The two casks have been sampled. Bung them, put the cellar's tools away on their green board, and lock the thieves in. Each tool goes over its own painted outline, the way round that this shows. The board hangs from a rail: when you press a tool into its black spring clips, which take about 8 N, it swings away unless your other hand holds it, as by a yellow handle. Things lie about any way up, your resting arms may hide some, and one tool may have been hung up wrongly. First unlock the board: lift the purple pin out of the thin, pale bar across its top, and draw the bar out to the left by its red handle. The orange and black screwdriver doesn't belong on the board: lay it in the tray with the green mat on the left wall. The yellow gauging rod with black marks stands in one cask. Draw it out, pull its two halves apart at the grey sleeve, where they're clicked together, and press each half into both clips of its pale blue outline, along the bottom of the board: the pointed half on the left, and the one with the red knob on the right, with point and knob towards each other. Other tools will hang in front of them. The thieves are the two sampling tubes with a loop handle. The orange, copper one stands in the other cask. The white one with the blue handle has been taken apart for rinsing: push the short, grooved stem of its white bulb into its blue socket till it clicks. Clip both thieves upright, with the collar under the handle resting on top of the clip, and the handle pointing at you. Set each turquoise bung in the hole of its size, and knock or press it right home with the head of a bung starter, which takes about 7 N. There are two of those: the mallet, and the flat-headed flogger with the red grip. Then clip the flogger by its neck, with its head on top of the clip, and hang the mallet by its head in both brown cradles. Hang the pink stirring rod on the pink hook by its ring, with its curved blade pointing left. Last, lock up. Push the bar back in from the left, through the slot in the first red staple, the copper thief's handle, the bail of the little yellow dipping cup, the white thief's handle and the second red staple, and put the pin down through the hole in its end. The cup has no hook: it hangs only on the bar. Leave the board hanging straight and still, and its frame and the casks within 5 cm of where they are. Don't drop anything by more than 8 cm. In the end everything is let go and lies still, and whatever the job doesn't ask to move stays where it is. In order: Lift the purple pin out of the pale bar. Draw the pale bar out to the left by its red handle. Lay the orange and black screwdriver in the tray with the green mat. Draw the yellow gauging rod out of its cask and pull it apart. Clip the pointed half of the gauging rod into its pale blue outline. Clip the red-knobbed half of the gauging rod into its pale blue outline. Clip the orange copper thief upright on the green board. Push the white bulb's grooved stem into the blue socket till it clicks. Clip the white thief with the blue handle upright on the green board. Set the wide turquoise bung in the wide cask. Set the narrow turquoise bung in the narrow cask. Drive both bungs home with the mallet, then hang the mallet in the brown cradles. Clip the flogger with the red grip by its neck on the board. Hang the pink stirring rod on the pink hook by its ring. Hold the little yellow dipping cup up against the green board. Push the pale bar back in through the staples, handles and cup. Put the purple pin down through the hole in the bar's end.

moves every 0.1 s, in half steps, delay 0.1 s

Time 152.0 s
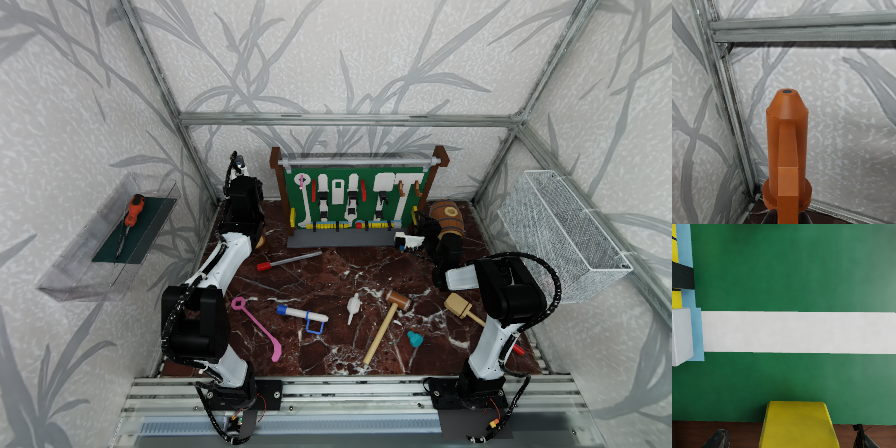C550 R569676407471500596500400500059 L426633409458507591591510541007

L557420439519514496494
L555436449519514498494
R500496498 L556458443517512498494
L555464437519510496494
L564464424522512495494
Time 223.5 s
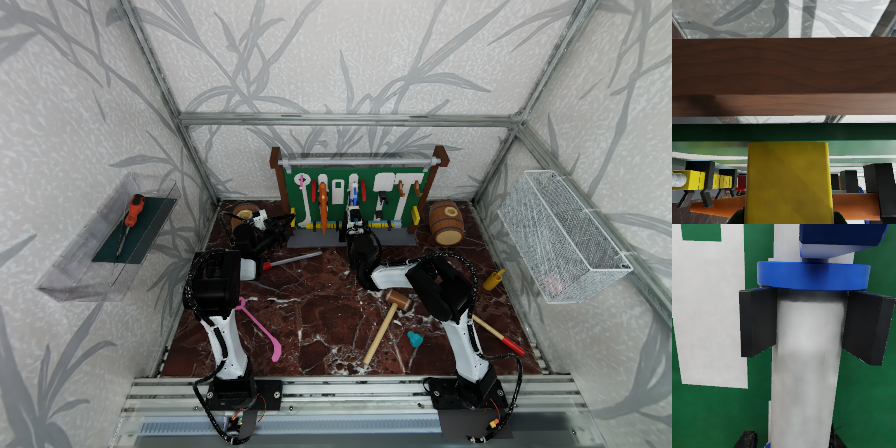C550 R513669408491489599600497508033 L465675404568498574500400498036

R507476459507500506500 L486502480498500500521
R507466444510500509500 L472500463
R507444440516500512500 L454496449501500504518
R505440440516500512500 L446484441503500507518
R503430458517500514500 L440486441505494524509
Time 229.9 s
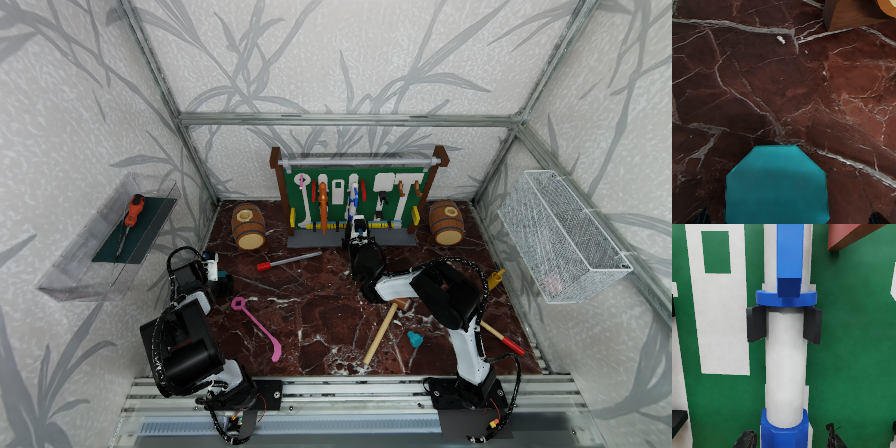C550 R516666397493485599600499507034 L404708362494572569600500509071

L490510518504496499500
L490512518504496499500
L492516519
L494516517
L493510515504496499493
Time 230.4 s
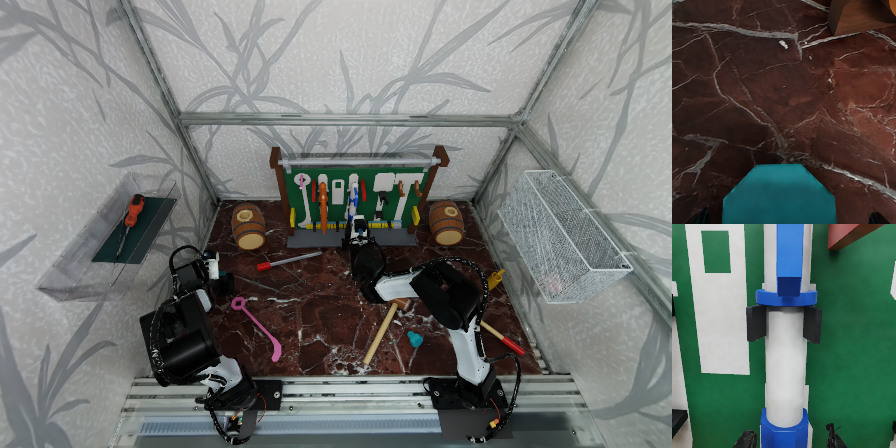C550 R516666397493485599600499507034 L404709364494572569600500509071

L493506511504496501493
L494504509
L494504507
L495506505
L495506505
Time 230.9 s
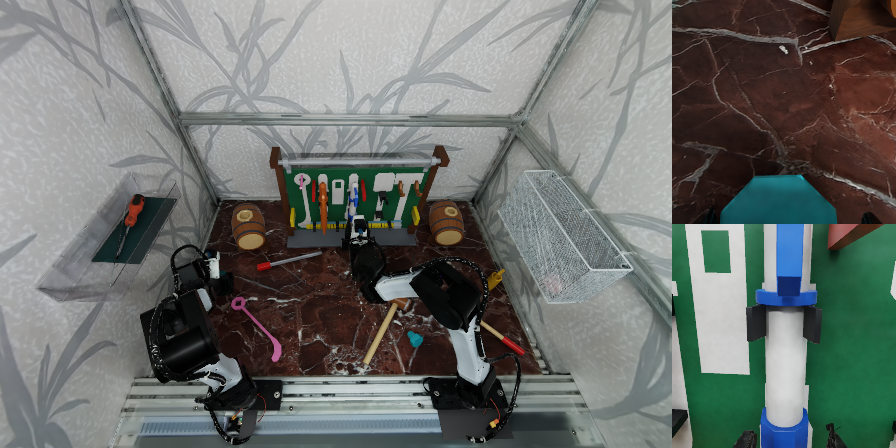C550 R516666397493485599600499507034 L403710365493571570600501509064

L495506503500496498460
L498504502500498498460
L500502500500498498460
L500502500500500498460
L500502500500500500460
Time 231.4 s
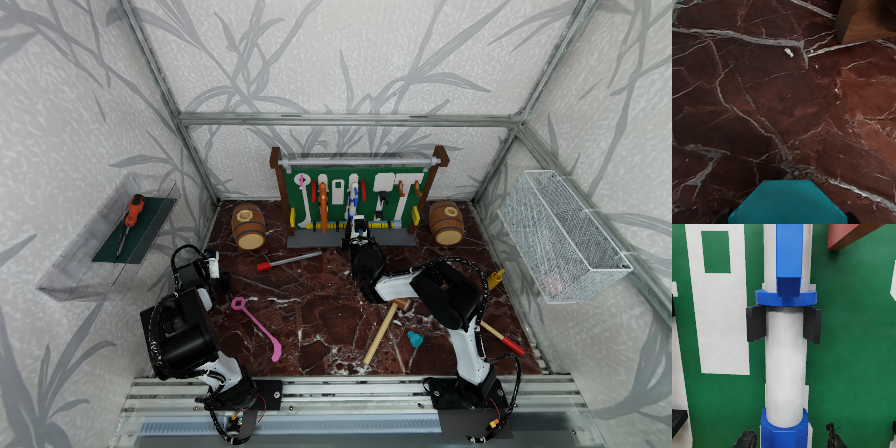C550 R516666397493485599600499507034 L403710366492570571599500511047

hold
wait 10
L500476498
L500448500502500500490
L502422502
L502400509504498501490
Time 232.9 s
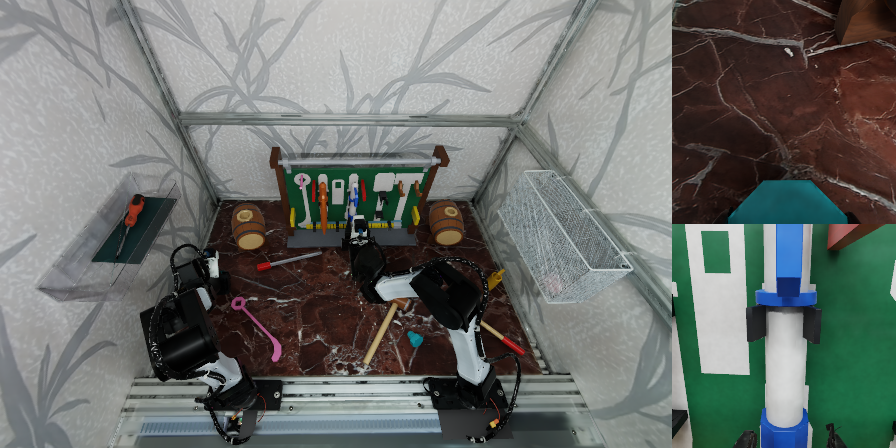C550 R516666397493485599600499507034 L403708366492571570599499511047

L514400530502498498490
L528414547497496493490
L543420565496496491490
L547420572494494492490
L541422579494494492490
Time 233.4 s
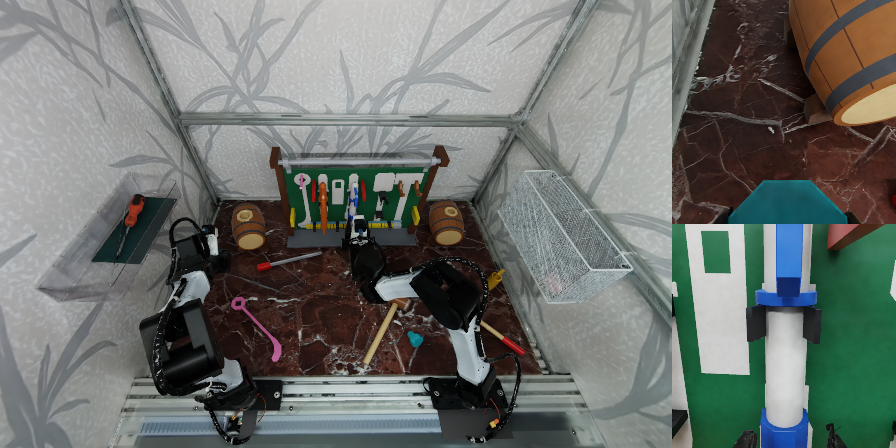C550 R516666397493485599600499507034 L408687379494568573600499509047

L535424580493494494490
L528428584493496496490
L525430588492496498490
L521444581492498498490
L517458570492498500490
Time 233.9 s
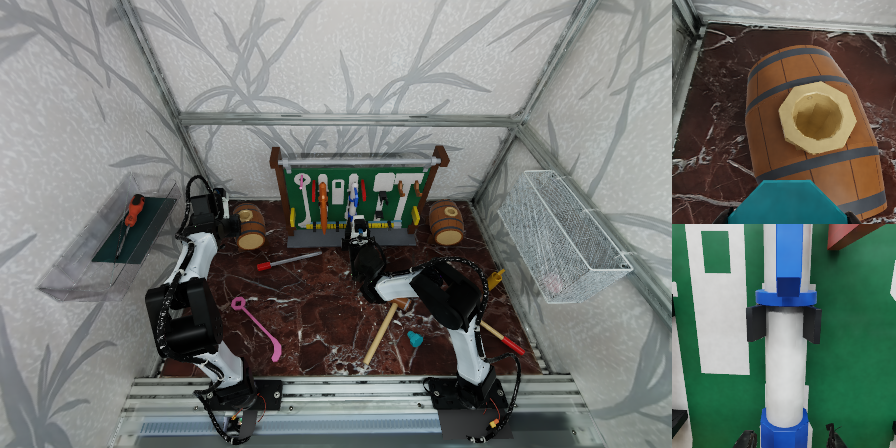C550 R516666397493485599600499507034 L415671401496567574600498507047

L513472552492498500490
L510484547494500501490
L509490541
L507494532496502501490
L504504519
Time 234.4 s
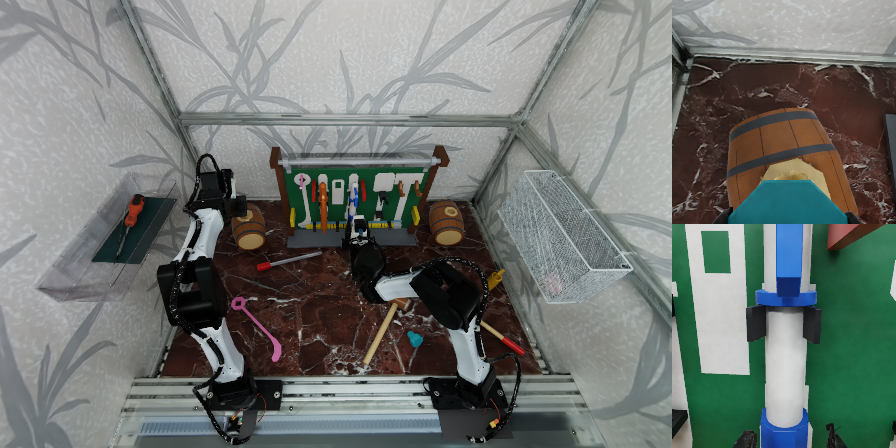C550 R516666397493485599600499507034 L418668412497569572600498506047

L504508511
L503510505
L503506505502502502490
L501508504
L501512504
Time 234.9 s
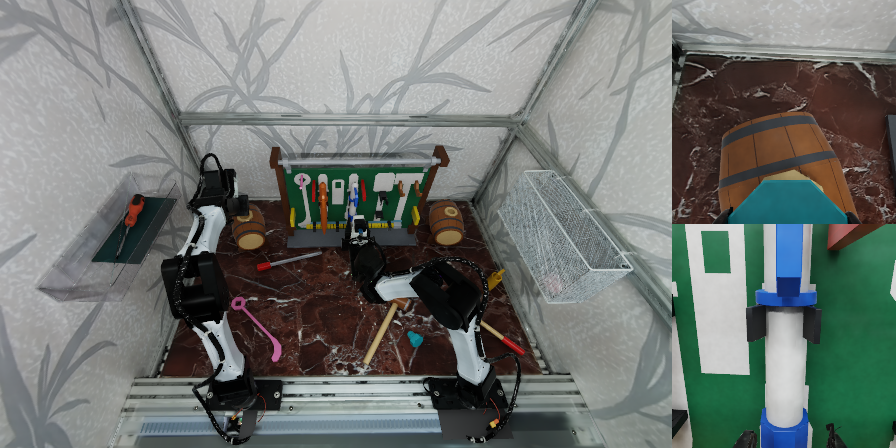C550 R516666397493485599600499507034 L418671414497570571600498506047

L501516504
L501516504
L499508504
L499504504
L499498504
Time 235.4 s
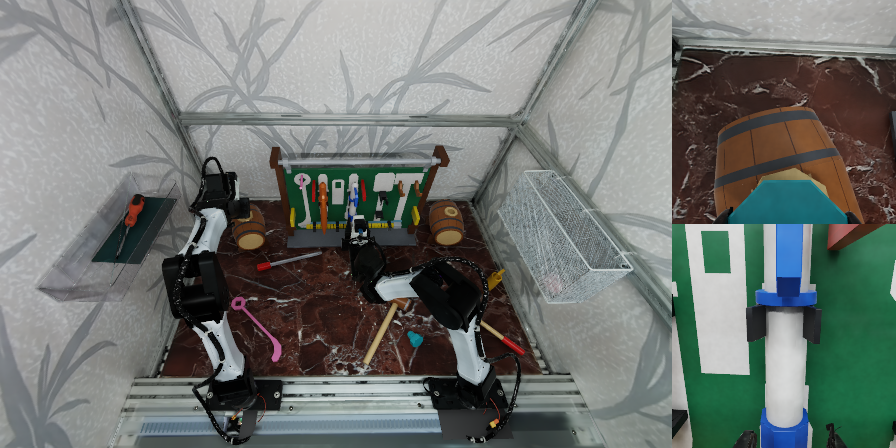C550 R516666397493485599600499507034 L418674414497571571600498506047

L499498504
hold
hold
hold
hold
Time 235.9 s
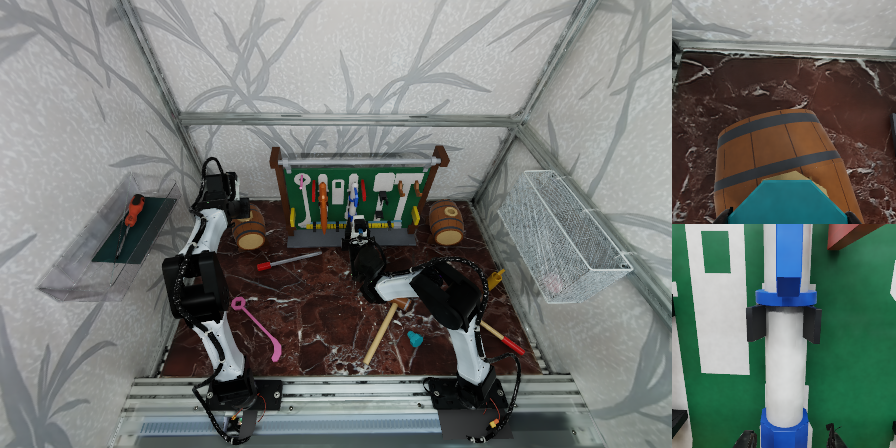C550 R516666397493485599600499507034 L418674415497570571600498505047

L502496502
hold
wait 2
L502504498
L502508498
L504512499
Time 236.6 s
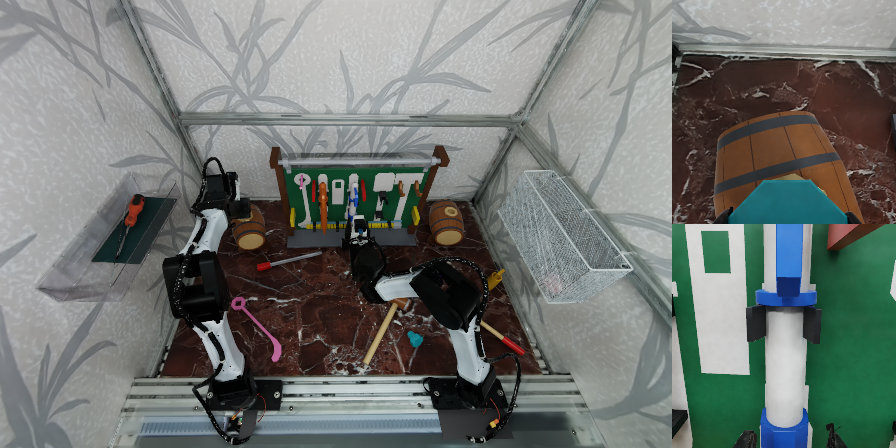C550 R516666397493485599600499507034 L418675415497570572600499505047

L504510499502498500490
L504504501
hold
L500490502
L498492500
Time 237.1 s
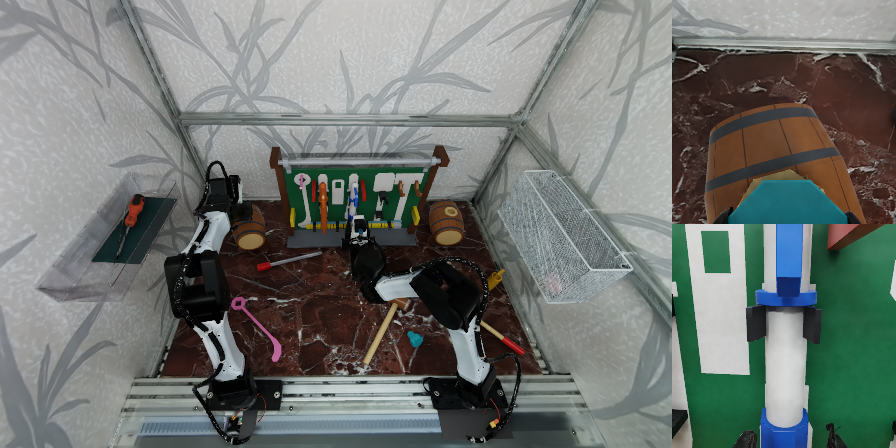C550 R516666397493485599600499507034 L419677415497570571600500505047

L498492500
L498492498
L498492498
L498492498
L498492498
L500492498
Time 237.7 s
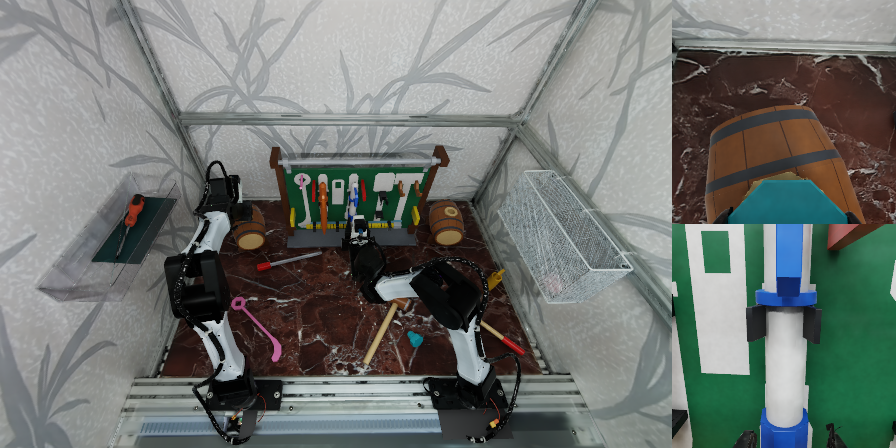C550 R516666397493485599600499507034 L419677415496570572600500505047

L500494498
L498494498
L498494498
L500490500
L500490500
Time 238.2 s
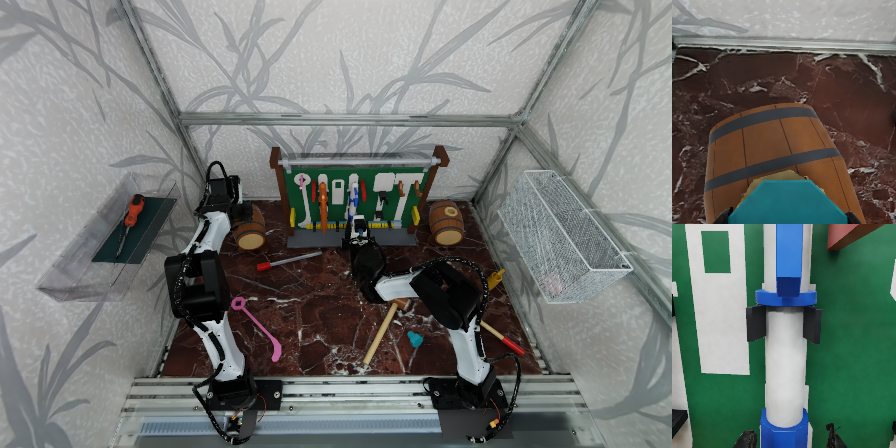C550 R516666397493485599600499507034 L419678415496570571600500505047

L500490500
L500492500
L500494500
hold
hold
hold
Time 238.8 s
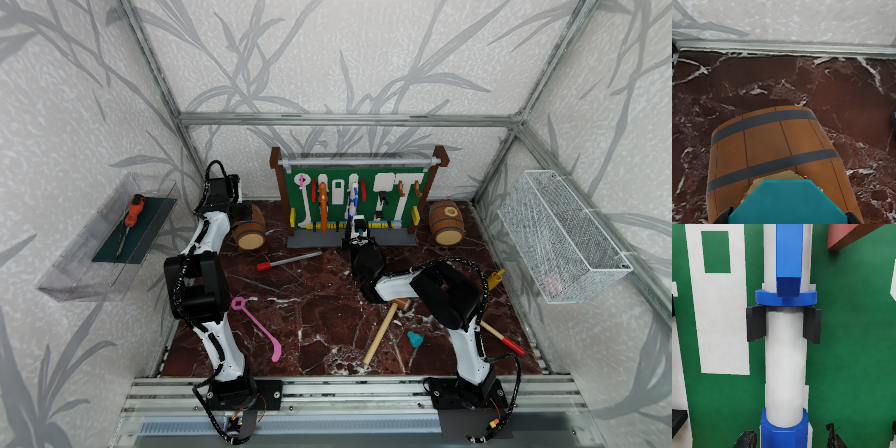C550 R516666397493485599600499507034 L419676415496569572600500505047

L498502502
L498502502
L498506502
L500508502
L500510502
L500514500
L500518500
L500520500
L500520502
L500522502
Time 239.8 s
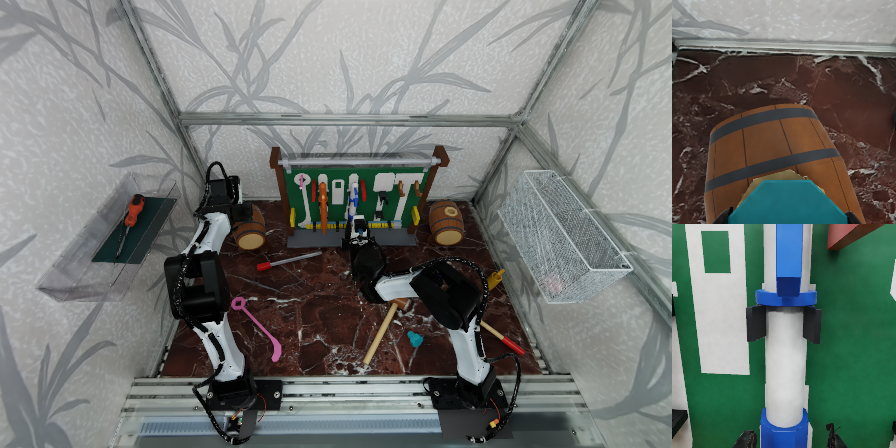C550 R516666397493485599600499507034 L419678415496569572600500505047

L500524502
L502524500
L502520500
L500518500
L500516500
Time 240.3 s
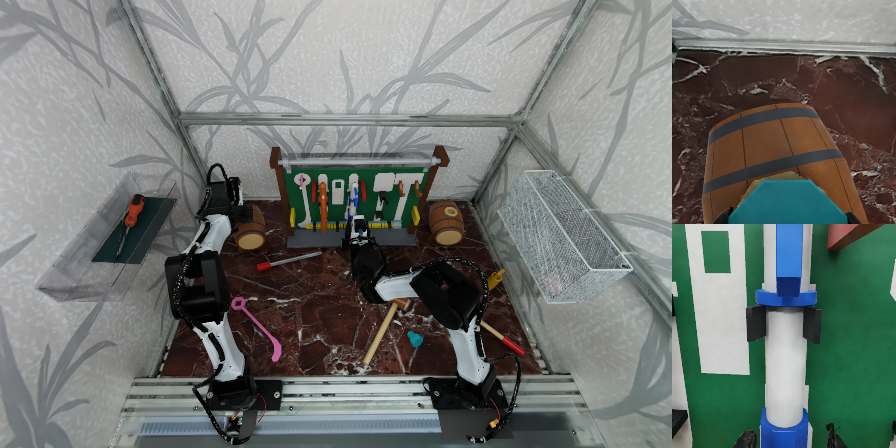C550 R516666397493485599600499507034 L419679415496568573600500506047

L500516500
L500516500
L500516500
L500516500
L500514500
L500514500
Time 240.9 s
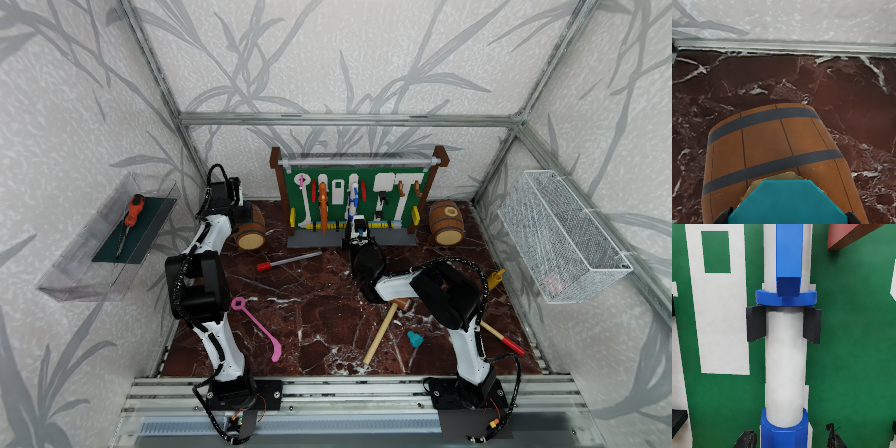C550 R516666397493485599600499507034 L419679415496568573600500506047

L500514500
L500514500
L500514500
L500512500
L500508498
L502506498
L502506498
L502506498
L502504498
L502504498
L502504498
L502504498
L502504498
hold
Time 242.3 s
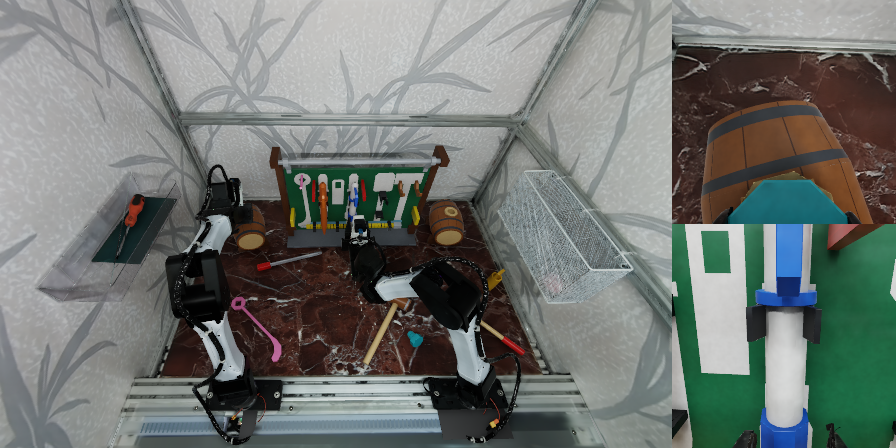C550 R516666397493485599600499507034 L419681415496569572600500506047

hold
hold
R509506486484498496532 L502498498500502500514
R517514469469494491532 L500498498500502500514
R524512458461492489517 L501468496504502501513
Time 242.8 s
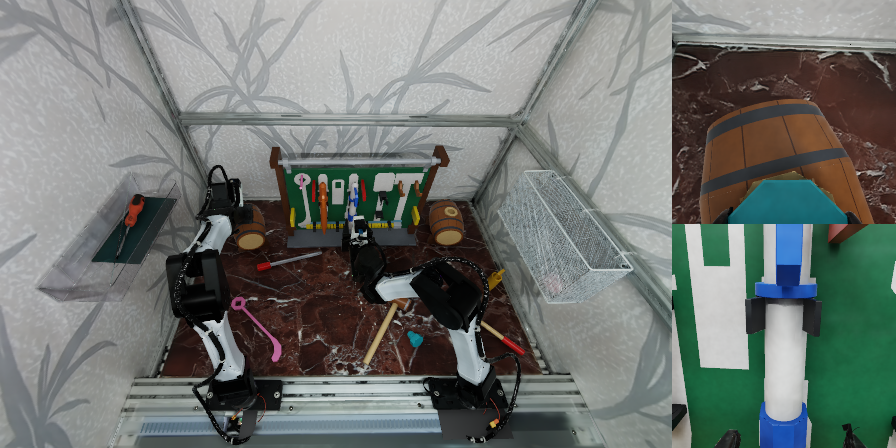C550 R517668396492489599600497507057 L419681415496569572600500506054

R522498456464492494500 L499438496507500504500
R516506456464490494500 L497408495511500505500
R518532447456488488500 L497378493515498505500
R525548436448488484500 L496352491519498506500
R531546425444488483500 L499382479511500505500
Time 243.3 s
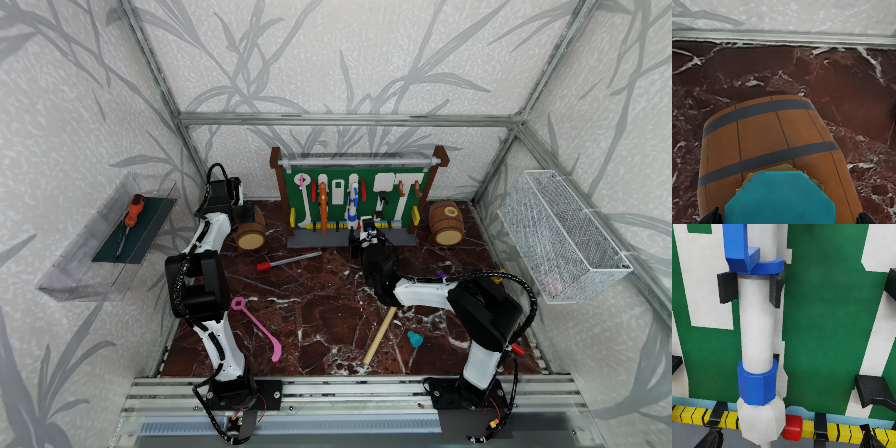C550 R523667388489510599599494511065 L420678414497570571600499505060

R535544418442488483500 L499424469502498502500
R540550413442488483500 L498458473
R546560408441488480500 L496470481
R538560424451490483500 L494462490
R538558423451490483500 L495456497507498504500
